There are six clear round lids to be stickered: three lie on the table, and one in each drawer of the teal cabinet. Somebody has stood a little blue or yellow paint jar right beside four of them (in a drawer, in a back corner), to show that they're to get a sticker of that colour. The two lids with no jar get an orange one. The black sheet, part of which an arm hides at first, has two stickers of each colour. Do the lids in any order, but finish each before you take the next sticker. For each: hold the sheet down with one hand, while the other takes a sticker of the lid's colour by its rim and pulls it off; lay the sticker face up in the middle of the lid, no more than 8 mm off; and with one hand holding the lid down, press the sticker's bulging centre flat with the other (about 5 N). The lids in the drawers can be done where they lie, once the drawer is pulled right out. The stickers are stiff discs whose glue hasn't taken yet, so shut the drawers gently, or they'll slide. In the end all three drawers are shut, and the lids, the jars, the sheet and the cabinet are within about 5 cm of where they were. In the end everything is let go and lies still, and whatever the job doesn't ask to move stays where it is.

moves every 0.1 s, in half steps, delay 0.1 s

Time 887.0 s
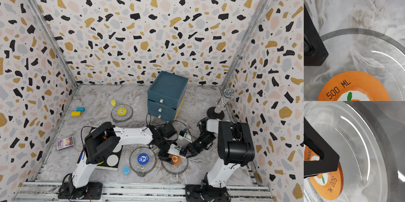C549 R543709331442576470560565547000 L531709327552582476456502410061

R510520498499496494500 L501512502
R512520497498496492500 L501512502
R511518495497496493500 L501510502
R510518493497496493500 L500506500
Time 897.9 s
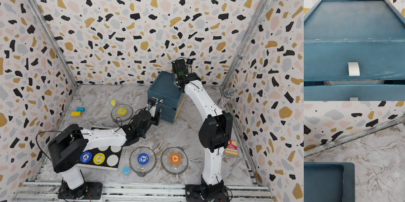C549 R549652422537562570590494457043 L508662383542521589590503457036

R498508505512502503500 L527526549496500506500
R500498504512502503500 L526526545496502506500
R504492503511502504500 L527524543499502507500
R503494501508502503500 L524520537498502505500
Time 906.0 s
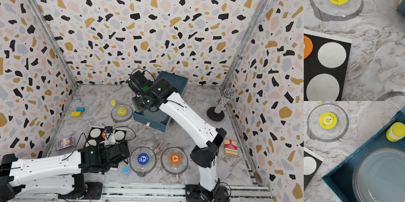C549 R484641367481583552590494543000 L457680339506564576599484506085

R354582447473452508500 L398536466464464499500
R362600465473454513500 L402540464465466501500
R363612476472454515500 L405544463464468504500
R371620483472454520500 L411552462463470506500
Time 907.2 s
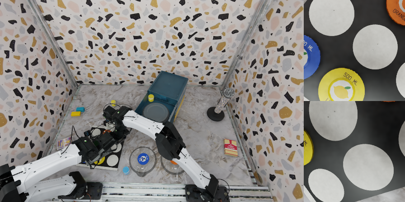C549 R449701344472594481562532572000 L429698333479590538586498552085

R457490522513490523500 L478510482494494505500
R461484525515492522500 L478508482496494506500
R464482526516492519500 L478508482496494506500
R466480527516494519500 L478506482497496508500
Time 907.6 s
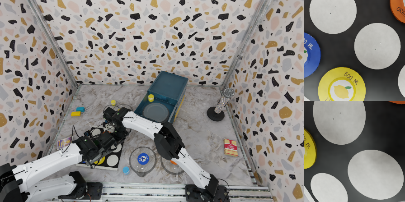C549 R447702343470593478560536572000 L429699333479591536585498553085

R466480527515494517500 L478506482497496508500
R468480526514494516500 L479504483497498508500
R474482521512496512500 L483500488498498505500
R483490515509498509500 L489498494
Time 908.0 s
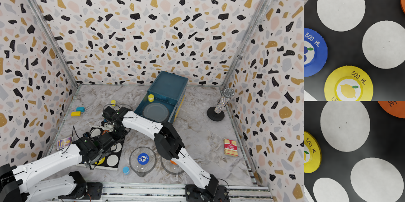C549 R444700346465592482556536575000 L427700331477591534584501555085

R494500510 L493498499
R500504504 L496498500
R504506500
R504506500
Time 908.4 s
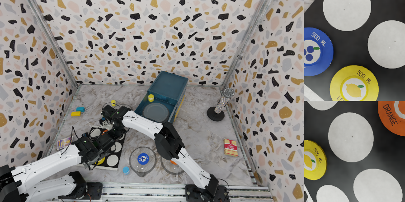C549 R443699347463591483554536576000 L427700331476591534584502555085

R504506500
R506506499
R504506500
R504504498
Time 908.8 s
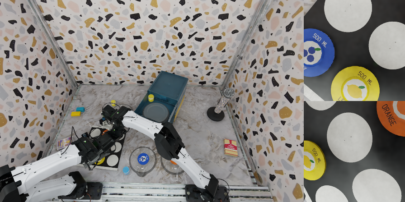C549 R443700347463592483554536576000 L426700331475591534584502555085

hold
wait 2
R502510499 L500510500
R503518496497500499500 L500520500
R505530496496500497500 L499532498
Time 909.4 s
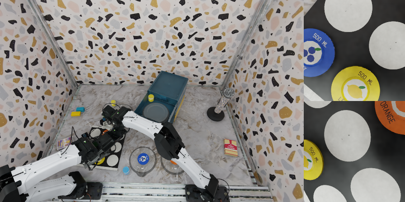C549 R444702346465592483555535576000 L426701330475591534584503555085

R502530495 L504536498
R500534496497500499500 L505538502
R500536496 L506538504
R496526500 L510534506
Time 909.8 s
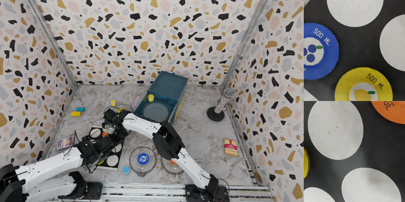C549 R445707345467593481556535575000 L425707329474591533584504555085

R496528500 L511530508
R492518502 L511522510
R492516502 L511518508
R490512502 L510514506
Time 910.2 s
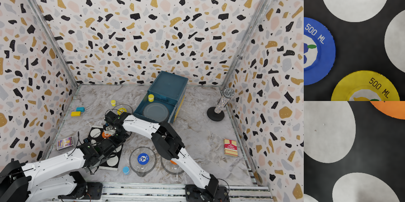C549 R446711345467593481556535575000 L425711329475591533584503555085

R494514501 L507512506
R497514499498502501500 L507512506
R501516497496502497500 L504512505
R503518496 L504508505
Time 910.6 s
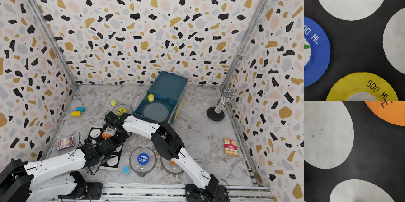C549 R445712345466592482555535575000 L425712329475591534584503555085

R507522497497502495500 L504506503
R505522497497502495500 L504504503
R507522497497502495500 L504504503
R505522497497502495500 L504504503
R505522497497502495500 L504504503
R505522497497502495500 L504504503
R505522497497502495500 L503504501
R505520497497500495500 L503502501
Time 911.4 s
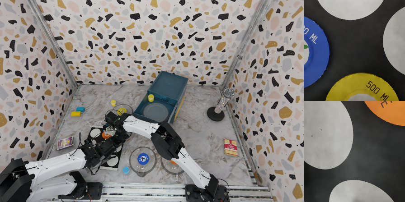C549 R445713345466592482556535575000 L425713329475591534584502555085

R505520497497500495500 L504502503
R505520497 L504502503502500499470
R505520497497500495500 L503502501502500499470
R505520497497500495500 L502502499500500500484
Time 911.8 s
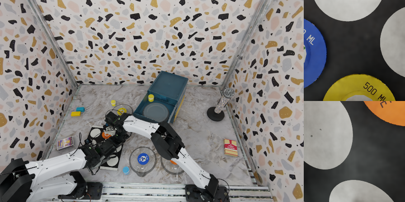C549 R445713345466592481556535575000 L426713330475590535584501555067

R505520497497500495500 L498504496497498499495
R505520497 L498504496497498499495
R505518496 L500504496497500499495
R505518496 L500504496497500499505
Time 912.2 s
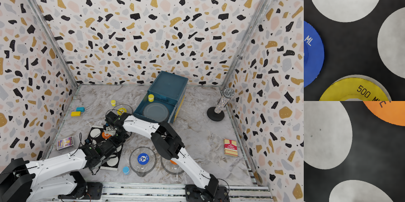C549 R445713345466592481556536575000 L426713330475590536584501555062

R505518496 L500504496
R505518496 L499498498
R505518496 L500492500500502500500
R505520496 L501484502
R505518496 L502478504503502501500
R505520496 L499468503
R505518496 L499458503
R505520497 L499454503
R505518497 L498456501
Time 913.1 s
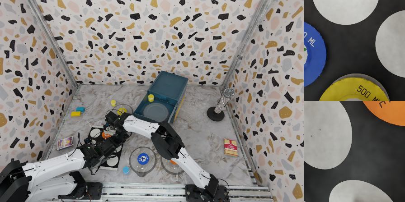C549 R445713345466592480556536575000 L426710330476590537584500555062

R494494501501500502500 L496464500
R483470506502500510500 L497468499
R482440509509500514500 L499466503502502499500
R483410510515500517500 L498464505
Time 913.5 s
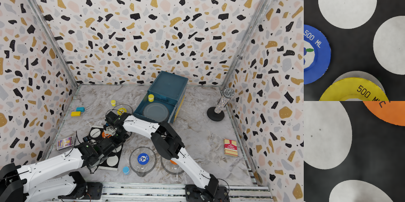C549 R445713345466592480556536575000 L426707330475590536584501555062

R499378507521504517500 L501452511504508494500
R514348507528506513500 L501444515506512493500
R537304504536508512500 L504430518506520490500
R552278507541510512500 L509422520506526489500
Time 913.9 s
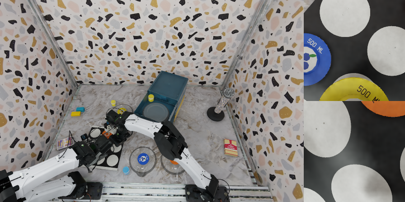C549 R448705347466593487557532575000 L425701332479589541584496553062

R574272503543512506500 L516416521503530488500
R588280503541514503500 L521414521501534488500
R602296510539516499500 L530416521500536491500
R608302518539518499500 L539416522499538494500
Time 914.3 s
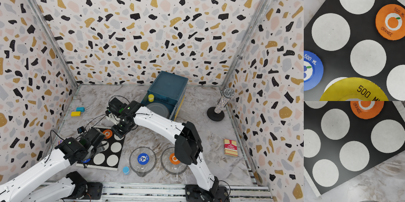C549 R457676348464593507561518577000 L426688336488588547589488545062

R619306528538520500540 L549416524500538496500
R630310536536520501540 L555416527499538498500
R648326547532522503540 L569406534499540498500
R660344549529524502540 L581396541502544499500
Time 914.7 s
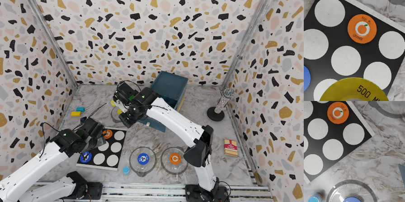C549 R472651354466591525569505572043 L433676341496587548594487532062

R667386550522526505540 L602384553503548501500
R664414549517528508528 L615380561504550503500
R656454546508528512512 L629384568502552504500
R639476547504528518500 L634394569503552505500
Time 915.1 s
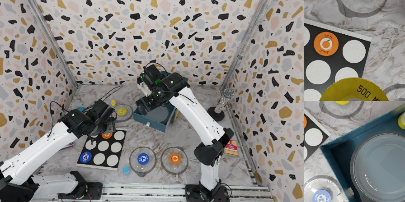C549 R501639368475589538583500555093 L452657354505587550599489508062

R618496549499526522500 L642418572502554508500
R600502553500524529500 L649436572501554511500
R580506553499522531500 L652466570499554512500
R570512551500522533500 L655488566499554512500
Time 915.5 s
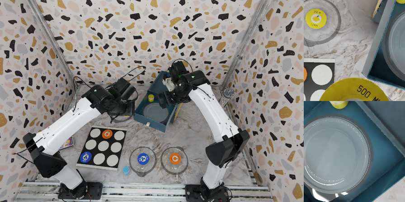C549 R522647377479591534592507538093 L474646367512586550599493488062

R548516546502518532500 L636524544495550513500
R532524545502516532500 L620544525492544515500
R513522536503512530500 L588554499490536516500
R501518535504510527500 L567552486489530514500
